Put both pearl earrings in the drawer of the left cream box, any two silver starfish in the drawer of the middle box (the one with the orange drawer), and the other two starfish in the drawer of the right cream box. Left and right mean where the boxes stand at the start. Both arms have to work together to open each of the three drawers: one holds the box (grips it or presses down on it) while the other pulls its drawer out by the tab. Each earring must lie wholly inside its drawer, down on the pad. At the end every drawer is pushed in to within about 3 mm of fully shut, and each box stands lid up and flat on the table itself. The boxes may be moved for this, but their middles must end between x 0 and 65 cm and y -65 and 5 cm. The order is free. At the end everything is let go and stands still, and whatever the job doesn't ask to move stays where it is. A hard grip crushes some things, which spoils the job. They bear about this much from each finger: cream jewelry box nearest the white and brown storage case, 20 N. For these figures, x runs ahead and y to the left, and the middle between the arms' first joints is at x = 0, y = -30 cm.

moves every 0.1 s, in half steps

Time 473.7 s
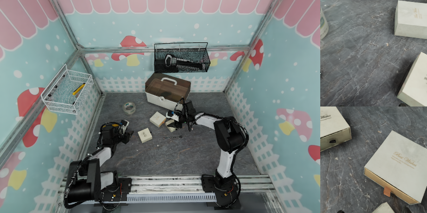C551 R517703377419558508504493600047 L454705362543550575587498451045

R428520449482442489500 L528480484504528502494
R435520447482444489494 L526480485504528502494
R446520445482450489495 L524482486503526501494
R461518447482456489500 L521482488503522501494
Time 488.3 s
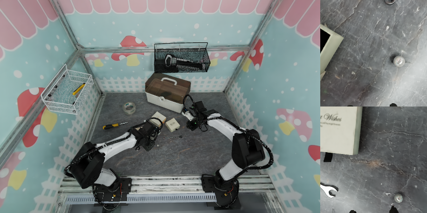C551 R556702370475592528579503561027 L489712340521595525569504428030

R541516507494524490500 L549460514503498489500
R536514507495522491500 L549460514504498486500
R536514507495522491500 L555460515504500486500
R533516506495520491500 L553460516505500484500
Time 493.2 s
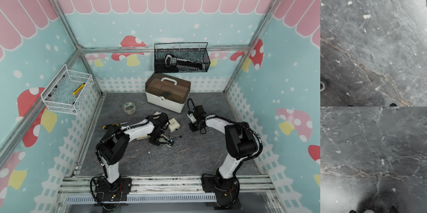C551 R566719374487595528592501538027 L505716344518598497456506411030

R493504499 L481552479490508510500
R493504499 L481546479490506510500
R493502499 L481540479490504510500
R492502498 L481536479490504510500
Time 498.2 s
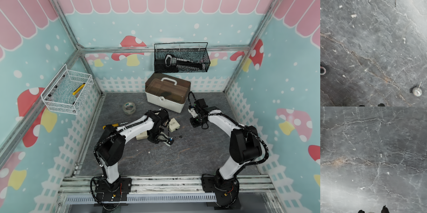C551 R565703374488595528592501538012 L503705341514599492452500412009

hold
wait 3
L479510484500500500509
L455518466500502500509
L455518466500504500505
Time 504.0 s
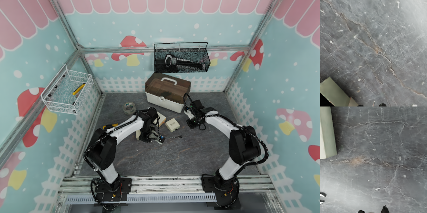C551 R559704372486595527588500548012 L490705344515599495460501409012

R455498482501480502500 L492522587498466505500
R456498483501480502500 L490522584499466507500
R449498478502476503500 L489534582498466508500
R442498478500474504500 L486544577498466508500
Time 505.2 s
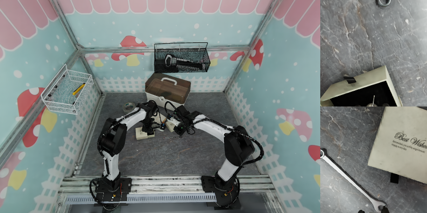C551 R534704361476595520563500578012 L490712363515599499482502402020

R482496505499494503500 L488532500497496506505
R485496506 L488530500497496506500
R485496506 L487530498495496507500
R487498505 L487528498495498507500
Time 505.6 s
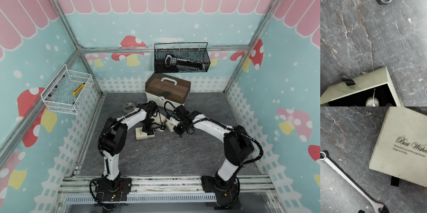C551 R533704361475595520562499578012 L489714363514599499483501402022

R489500501 L491490500496498505500
R495500498 L496450505
R496500498 L500440504
L491424500502498499500
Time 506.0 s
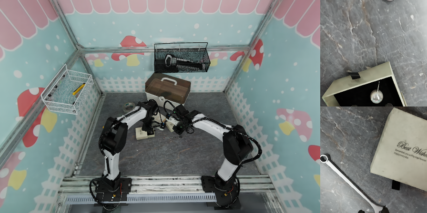C551 R532703362474595520562500579012 L489711365513599498483501401022

L474418487499496498500
L470410483
L452414476502494492500
L439430466504494486500
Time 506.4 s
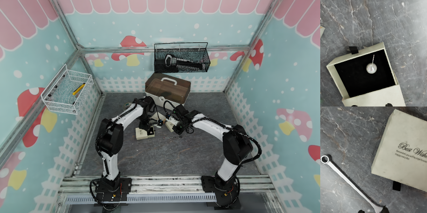C551 R532703362474595520561501579012 L483703363513599498488500401022

L425448453501494486500
L448464461499500487500
L456470463500500484500
L453472462501498481500
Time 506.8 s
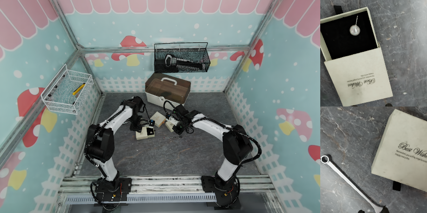C551 R532703362474595520561501579012 L471700358517599498494499400022

L444470458500496479500
R471494502500492500500 L456468475505488472500
R442490507501482502500 L478476482506484462500
R418486510501474502500 L499486489505482460500
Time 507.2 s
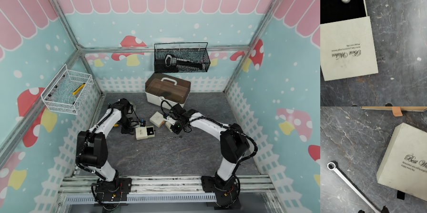C551 R528703362474595519559500581012 L461699354525597499504498400022

R414486507501472502500 L509486500508482461500
R418486505500472500500 L517482509513484463500
R421488503497470499500 L519478512514482464500
R421488503497470499500 L517478513515480466500
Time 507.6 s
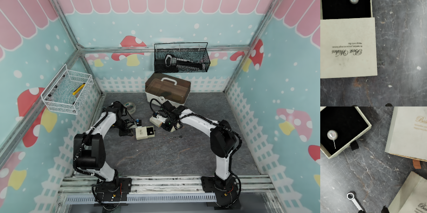C551 R513700365469594516545500589012 L460701353538592503515497401022

R423490502496470498500 L518478515517480465500
R424504499496470498500 L516478516517478465500
R425516497496470498500 L515478519517478465500
R431528496495470496500 L517476522520478466500
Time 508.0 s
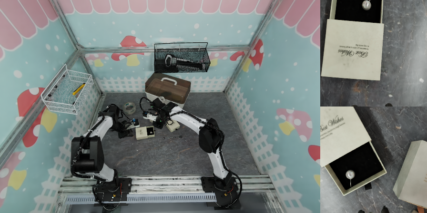C551 R496699367466593512529499596012 L459703353549586512529496404022

R438546496495472496500 L517476522521476465500
R443558498495474496500 L517476525522474462500
R461552497496480498500 L515472526522478467500
R479548496496488498500 L514472529526476465500
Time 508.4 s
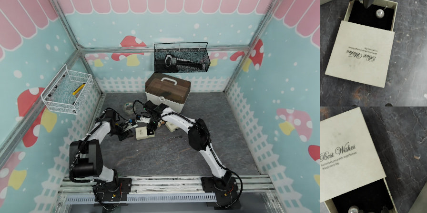C551 R486707368466594506517500599012 L459705354557579523542496409022

R493540495497494499500 L513472532530474464500
R497530499 L512474533531470462504
R499532498 L510470538536468461500
R502532496 L509466543540468461500
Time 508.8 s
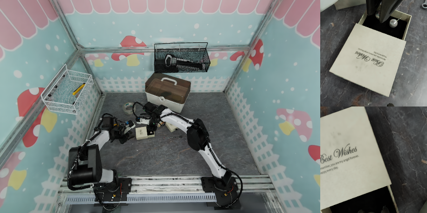C551 R486710368466594505516500599012 L460708355562568539557495418025

R502528496 L507462544543468462500
R502524496497500499514 L507454544540478473500
R502520496497500499510 L506446543533490481500
R502520496497500499505 L504442539529498490500
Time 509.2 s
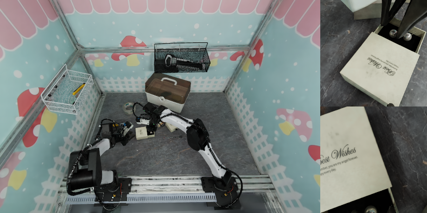C551 R486711368466594506516500599023 L460709357563557553567495426025

R504520495 L507450528524502493500
R504520495 L506458519519504496500
R504514495 L506460515519504496500
R500480500 L511470515514504497500
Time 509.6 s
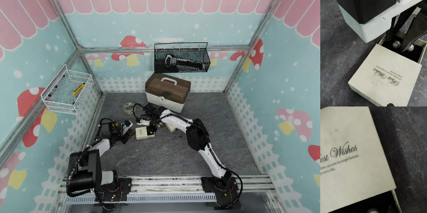C551 R486713367467594505515501599023 L460705360563552557568498426025

R497452502 L513484515510504497500
R498422505500496504500 L516498516
R503402505501494506500 L518506515
R509420500498494505500 L519510512
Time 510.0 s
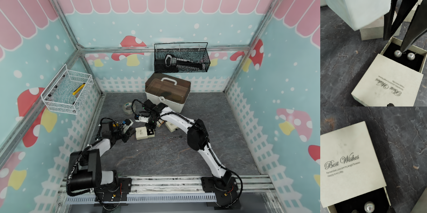C551 R483703368463593505513499599023 L462703362565549558567500426025

R528452496497488511500 L518514515
R541480495497480520500 L519518521
R553490500500474528507 L523524524
R540470514508472542507 L523528528498498505500
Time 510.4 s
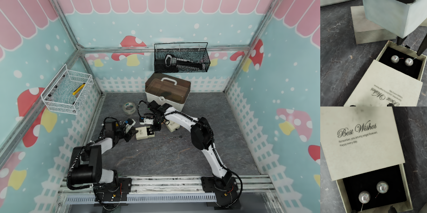C551 R492708365461592494505508600027 L466705363567549556565498424025

R519454521514470549508 L516530528501496506500
R505450518514472549500 L508530526501494506500
R501452513513474543500 L501528522501494506500
R494454510512480533500 L499522514501496506500
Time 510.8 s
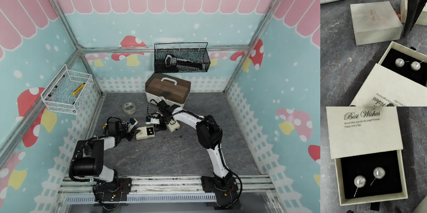C551 R496709366447584490493507599032 L467709366566549557566498425025

R498454508509484527500 L499524507501496506500
R501454506508486526500 L500524504500496504500
R512460505505486525500 L499532503498498505500
R516462505504486523500 L499536498496498505500
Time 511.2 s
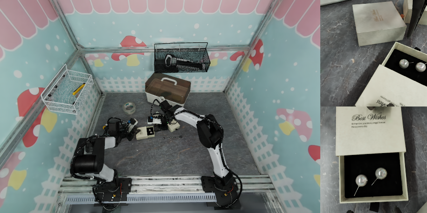C551 R497709366440579486485506599032 L467710367566548558566500425025

R515460506504486523500 L499536498496498505500
R509458504506490519500 L498530497497498506500
R503460501506494515500 L499524498497498506500
R501460502506496510500 L499524494494498506500
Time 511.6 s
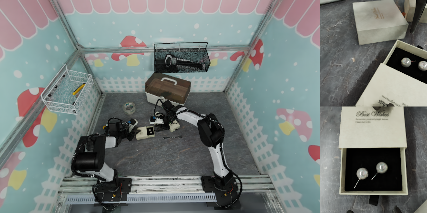C551 R498710367437576484481505598032 L467711368566547558566500425025

R499456503506498510500 L499524494494498506500
R500456504505498509500 L499526494494498506500
R500456504505500509500 L499524494494498506500
R500462504504500507500 L499524494494498506500
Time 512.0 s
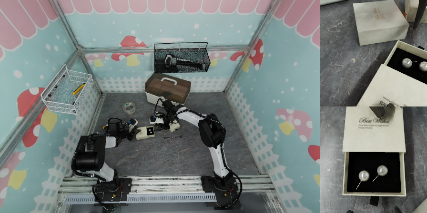C551 R498707367435574484479503598032 L468711368566547559566501425025

R501474506503500505500 L498524492493498504500
R502490503 L497524490493498504500
L499522489490498503500
L499522489490498503500
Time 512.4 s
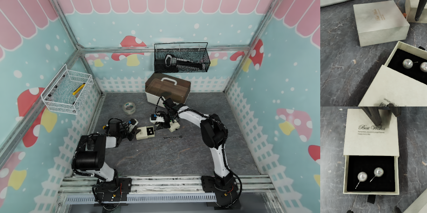C551 R498704367433573485479501598032 L468711368566546559566502425025

L499522489490498503500
L499522489490498503500
L499520489490498503500
L499520489490498503500
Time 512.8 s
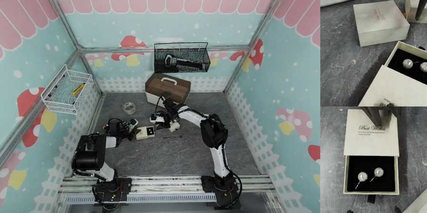C551 R498704367433573485479501598032 L468711368566546559566502425025

R500504500 L499522489490498503500
R500506500 L499520489490498503500
R500506500 L498522488490498503500
R500506500 L498522488490498503500
R502534496499504498500 L498520488490498503500
R504560491499506498500 L498522488489498501500
R508576486499508498500 L499520489489498501500
R507574489499508498500 L498520488489498501500
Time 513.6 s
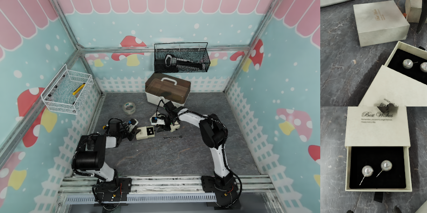C551 R500711365434573484481503598032 L468711368566546559566502425025

R501552497503508501500 L498522488490498503500
R496536505505506502500 L498520488490498503500
R490530503503506498500 L498522488489498501500
R486526499 L498522488489498501500
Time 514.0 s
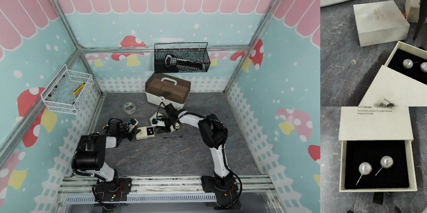C551 R499714366432572487483501598032 L468711368566546559566503425025

R473526492 L498522488489498501500
R460526486 L498522488489498501500
R445522485 L498522488489498501500
R437512490 L499520489489498501500
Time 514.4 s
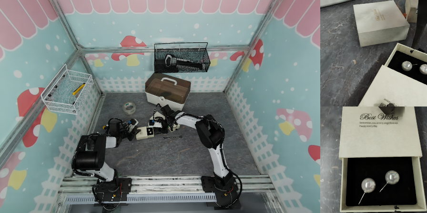C551 R494715364432572486482502598032 L468711368566546559566503425025

R435510491 L498522488489498501500
R435512491 L498522488489498501500
R449512495 L498520488489498501500
R459514496 L498520488489498501500
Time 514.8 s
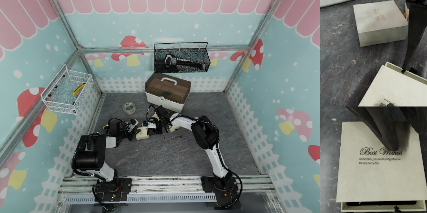C551 R485715362433573486482502598032 L468711368566546559566503425025

R477514499 L498522488489498501500
R485514502 L498520488489498501500
R489514501 L498520488489498501500
R490514503 L498520488489498501500
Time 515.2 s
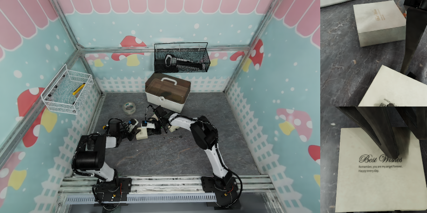C551 R484715362433573486483503599032 L468711368566546559566503425025

R511502507503502501500 L498492488489498501500
R527492512 L498468488489498501500
R532488512501500502500 L499458489490498503500
R544452517499496514500 L473440469
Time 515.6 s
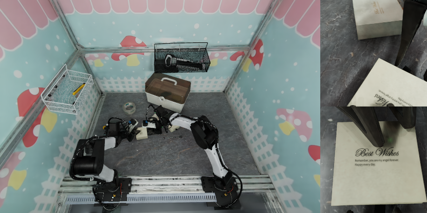C551 R485715363433573487484503599032 L467711365563553557568498426025

R550412520497492527500 L450420457
R540414510498492524500 L457422469510504497500
R521434497499492519500 L480436486512508493500
R506464483499492510500 L506456499511512491500
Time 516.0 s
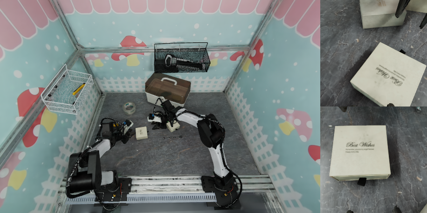C551 R492706369426566487484501599032 L460706360560556558570498429025

R498484476498492505500 L510458506512510493500
R500488479498494504500 L510454513517508493500
R501488481 L507452517518508492500
R500488484 L505452518518506492500
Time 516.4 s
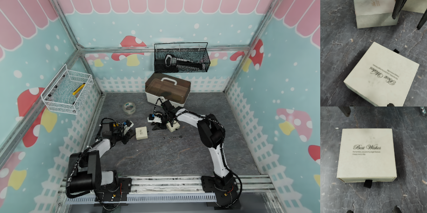C551 R491705367425565484481502598032 L461705359563555555568496427025

R500490488 L504458516516506496500
R500490496 L501472511512502498500
R502496499 L499486507506500499500
L498498504
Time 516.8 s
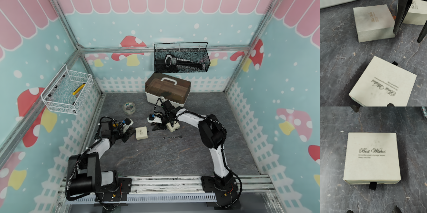C551 R491704366425564483480502598032 L462701360565550557566500425025

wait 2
L497504499
L499504498
L499504498
L499504498
L499504498
L499504498
L499504498
R521498500500516500500 L516504505498504501500
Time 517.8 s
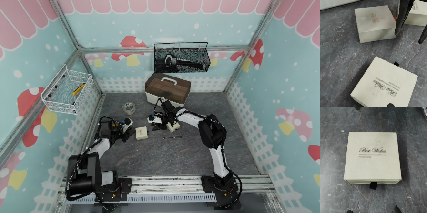C551 R492704365425564483480502598032 L461700361565550558566500425025

R540494498502530499500 L532504512498510501500
R556488501502544499500 L556502521498516501500
R554474522508552502500 L572500533501522502500
R553472537511556503500 L580496540504522502500
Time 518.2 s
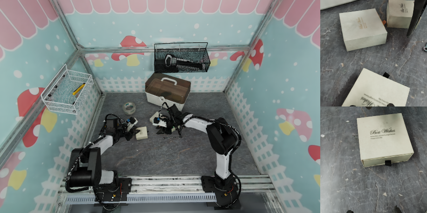C551 R501704360424565494497505600032 L470701363571550550558498419025

R554480538508558502500 L581496542504522502500
R535486538507544501500 L554496531504514502500
R537490537507546501500 L554496531504514502500
R543490535507548501500 L564498533504518502500
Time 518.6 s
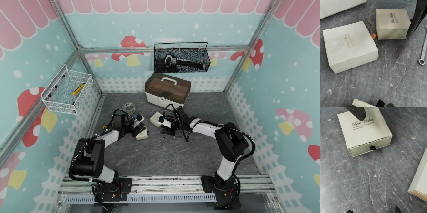C551 R508702360425565510517504598032 L480700367575550542550499413025

R539494528505540502500 L554500527503514501500
R544488533507544501500 L561502527501518502500
R547488535508548502500 L566502527501518502500
R539494528507540501500 L554502527501516502500
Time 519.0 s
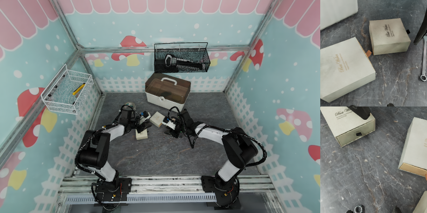C551 R516702360429566523534504594032 L490700373579549536541500409025

R545494530507544501500 L564506519499520503500
R548492532508548502500 L567508517497522502500
R544496528507542501500 L556508514498518501500
R547494531508544502500 L565510509498522501500
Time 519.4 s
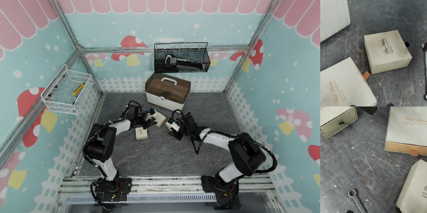C551 R523703359434567535549503587032 L499699377582549530534501406025

R551494533508550502500 L569510509497524502500
R545496530507542501500 L560508509497522502500
R546494529507542501500 L563510506497522502500
R543492531508542502500 L556512501494522501500
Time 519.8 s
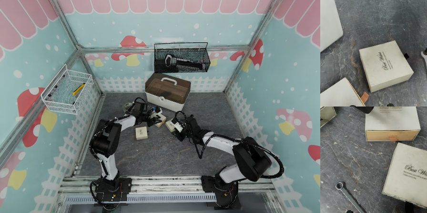C551 R529704360441567546563503578032 L508699381584550523526501403025

R547496526508542502500 L558514504496522500500
R534494527508534502500 L544516496496518500500
R530492529508530502500 L536516491494516501500
R527490528508528502500 L535514492494516501500
